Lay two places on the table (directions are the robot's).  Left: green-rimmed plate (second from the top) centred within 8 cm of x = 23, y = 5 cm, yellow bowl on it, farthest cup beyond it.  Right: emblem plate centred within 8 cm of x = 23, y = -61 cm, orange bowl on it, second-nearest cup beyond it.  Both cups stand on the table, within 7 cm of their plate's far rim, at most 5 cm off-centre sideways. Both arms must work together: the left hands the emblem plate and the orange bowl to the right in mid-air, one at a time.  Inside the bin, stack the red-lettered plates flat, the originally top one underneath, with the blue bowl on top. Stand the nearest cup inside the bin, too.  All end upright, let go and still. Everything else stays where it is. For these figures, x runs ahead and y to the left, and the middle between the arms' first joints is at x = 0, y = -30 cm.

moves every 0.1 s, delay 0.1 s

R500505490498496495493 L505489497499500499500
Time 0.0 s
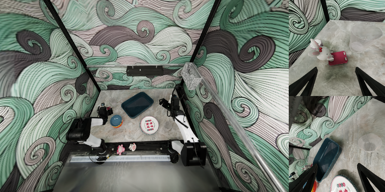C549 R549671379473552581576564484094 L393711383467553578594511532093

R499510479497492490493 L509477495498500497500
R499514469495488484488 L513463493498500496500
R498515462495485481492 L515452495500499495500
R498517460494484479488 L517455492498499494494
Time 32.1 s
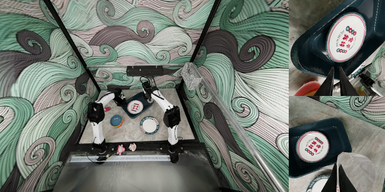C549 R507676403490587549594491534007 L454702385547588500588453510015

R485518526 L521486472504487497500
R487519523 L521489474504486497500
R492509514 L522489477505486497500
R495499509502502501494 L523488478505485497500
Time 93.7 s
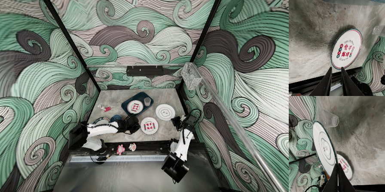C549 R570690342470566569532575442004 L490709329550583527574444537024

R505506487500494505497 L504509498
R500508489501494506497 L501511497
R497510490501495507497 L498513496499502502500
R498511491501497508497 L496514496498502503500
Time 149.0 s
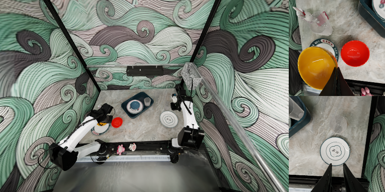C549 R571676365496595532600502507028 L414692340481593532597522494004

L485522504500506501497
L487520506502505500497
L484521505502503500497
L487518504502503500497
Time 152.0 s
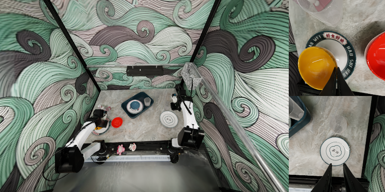C549 R571676365496595532600502507028 L400711338482594528597522489004

L500510505
L501505504
L501504502
L501504499
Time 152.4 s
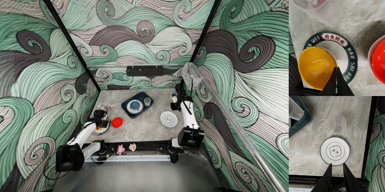C549 R571676365496595532600502507028 L400712340482593531597523488004

L501504498
L501504498
L501504498
L501504498498500499525
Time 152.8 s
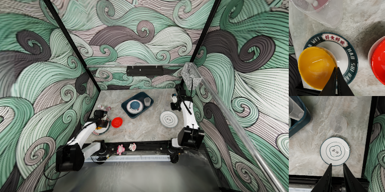C549 R571676365496595532600502507028 L400712340482593531597523488004

L501504497498500499525
L502503497498500499518
L501501498
hold
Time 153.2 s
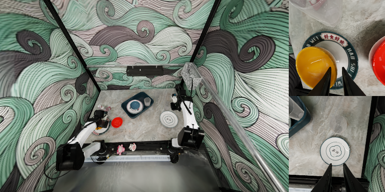C549 R571676365496595532600502507028 L400713340482594530597522488028

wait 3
L500489499
L500478499
L500467500
L500459503
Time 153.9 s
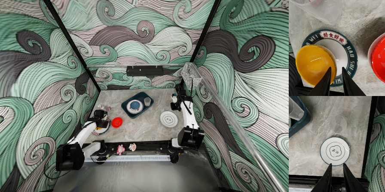C549 R571676365496595532600502507028 L400710339483594528597522487028

L508463506500505496500
L517471507498511492500
L525483511496517488500
L530493513495520485500
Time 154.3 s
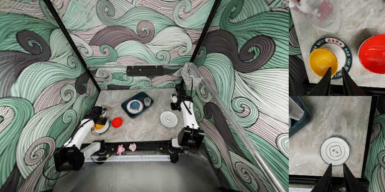C549 R571676365496595532600502507028 L403701343490595530597516481028

L533500515495522484500
L534501517497523483500
L526497514500517487500
L524497515501516488500
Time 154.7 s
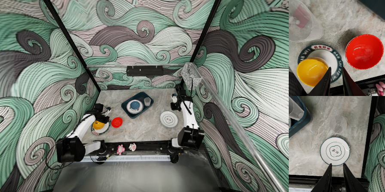C549 R571676365496595532600502507028 L412703345509597521593499462028

L522496517503515489500
L521497518502514489500
L518496516503512491500
L516495515504510492500
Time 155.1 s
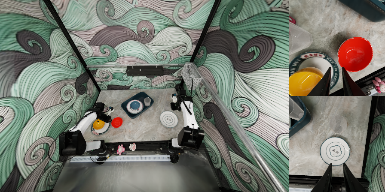C549 R571676365496595532600502507028 L416705347521596517587490452028

L514494514504509493500
L514495514503509493500
L513495513503508493500
L513495513503508493500
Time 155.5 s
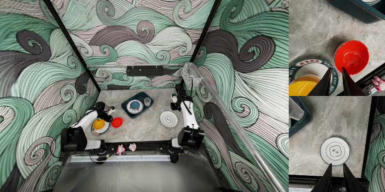C549 R571676365496595532600502507028 L419706349527595515583485447028

L513495512503508494500
L511494511503506495500
L509493509504505496500
L507492508504503497500
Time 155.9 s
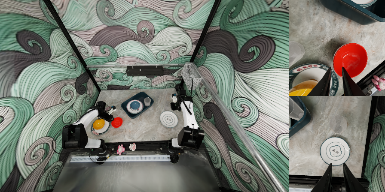C549 R571676365496595532600502507028 L421707351531594513580482443028

L506492507503503497500
L506493507503503497500
L506493507503502498500
L505494505502502498500
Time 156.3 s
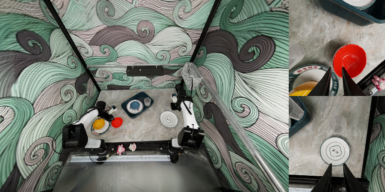C549 R571676365496595532600502507028 L421706352532594515579482442028

L503496503
L502498501
hold
hold
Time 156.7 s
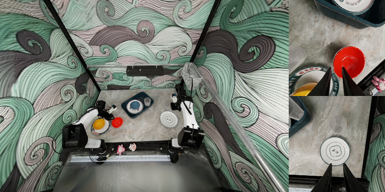C549 R571676365496595532600502507028 L422705353533593516579482441028

hold
L499509500
L498518500
L498524500
L498527498
L498524498
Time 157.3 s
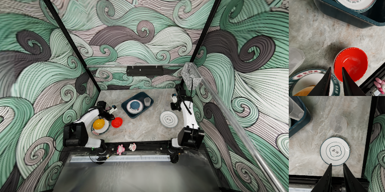C549 R571676365496595532600502507028 L422710353534593515578481440028

L498521499
L499514499
L499510498
L499507497
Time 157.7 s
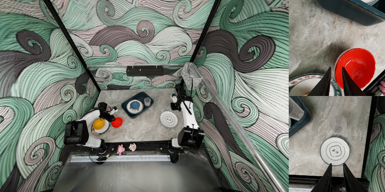C549 R571676365496595532600502507028 L422713354534593516578482440028

L499507496
L499507494
L499507494
L499506494
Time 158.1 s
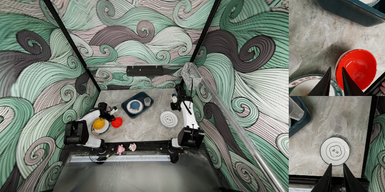C549 R571676365496595532600502507028 L422714353534593516578482440028

L499503497
L499501499500499500479
L499500500500499500479
L499500500500499500490
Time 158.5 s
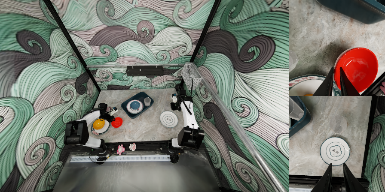C549 R571676365496595532600502507028 L422715353534593515578482440005

L499500500
hold
hold
L499500500500500500495
L499500500500500500495
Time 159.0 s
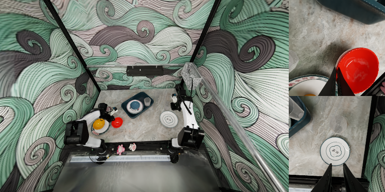C549 R571676365496595532600502507028 L422715353534593515578482440005

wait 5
L500489500
L500480500
L500480500
L500481503
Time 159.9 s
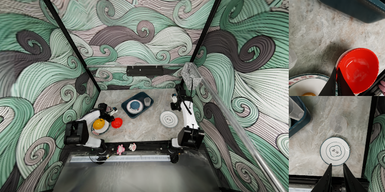C549 R571676365496595532600502507028 L422714351534593513578480441005

L500484504503500501496
L500487504
L500488506503500500496
L500487506504500500496
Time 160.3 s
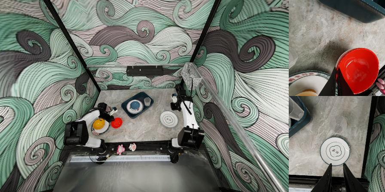C549 R571676365496595532600502507028 L422713351533593512578480441005

L500489506504500500496
L501493504
L501497502
hold
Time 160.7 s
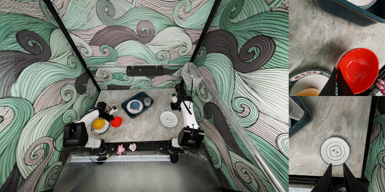C549 R571676365496595532600502507028 L422710353533593516578482440005

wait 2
R488500499502500501500 L509492502
R475500498503500502500 L518484504
R462500497505501503505 L526475505
R458498497507502503505 L529472505
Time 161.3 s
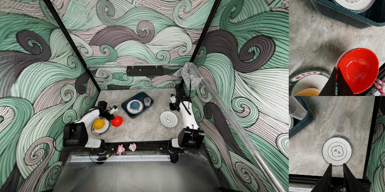C549 R564676364494594533599503510030 L426706354534593516577483438005

R459497499508505503500 L528471503498497500496
R461497500508506503500 L527471502498496500496
R462497502508507504500 L528473502497495500496
R462498502508507504500 L528475502497495500496
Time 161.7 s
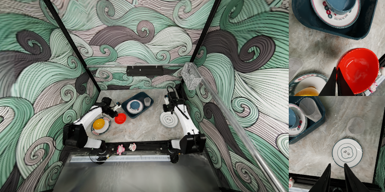C549 R549676362490592538599506511032 L437695356534592517576483437005

R462497503508507504500 L530479503496495500496
R462497503509507504500 L532484505496495501496
R462496504509508504505 L534490506496495501496
R462496504510508504505 L535492507496495501496
